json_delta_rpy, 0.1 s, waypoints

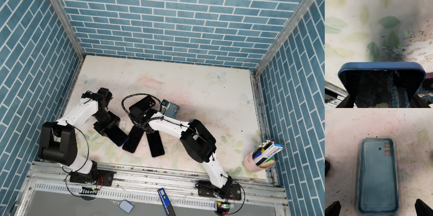R 328 -5 60, 62 -34 -71, -46 -89 2, 94. L 220 245 72, -14 -18 -97, 82 -58 -1, 71. Camera -128 -24 988, 48 3 -88, 10 -100 2

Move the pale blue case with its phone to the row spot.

{"right": {"position": {"x": 0.9, "y": 0.0, "z": -2.0}, "rotation": {"roll": -0.4, "pitch": -0.1, "yaw": 0.2}}, "left": {"position": {"x": 0.4, "y": 0.0, "z": 0.1}, "rotation": {"roll": -0.1, "pitch": -0.2, "yaw": -0.1}, "grip": 0.65}}
